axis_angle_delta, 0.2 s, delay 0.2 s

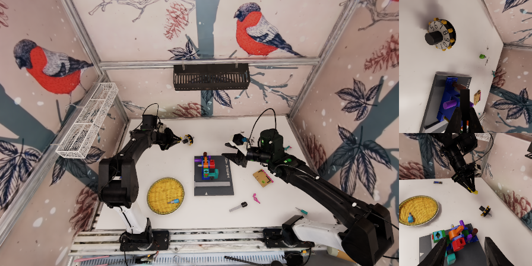R 285 -48 278, 40 85 -33, 91 -37 17, 41. L 424 174 172, 38 -69 -62, 27 -56 78, 10. Camera -119 63 883, 64 0 -77, -2 -100 -1

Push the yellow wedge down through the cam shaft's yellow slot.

right position: 0.0 0.0 0.0; gripper: 4.0
left position: -2.8 -4.8 3.9; rotation: -0.56 0.82 0.09 16.8; gripper: 0.0
